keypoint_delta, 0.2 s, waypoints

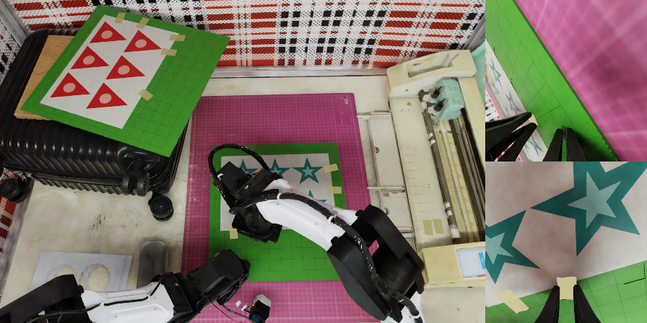R 4 883 275, 1 100 1, 94 0 -35, 16. L -30 883 198, 48 75 46, -54 66 -52, 3. Camera 902, -3 89 46, 100 4 0

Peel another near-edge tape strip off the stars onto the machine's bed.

R496488486528498525499498536 L498503498498500500494507496
